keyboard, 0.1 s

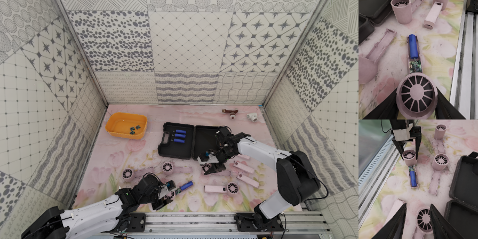R 132 778 332, -67 70 -25, -31 4 95, 43. L -46 856 230, 66 71 24, 34 -1 -94, 58. Camera 886, 1 77 64, 100 -1 0

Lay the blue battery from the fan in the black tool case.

R> a12 s7 q2 L> x18
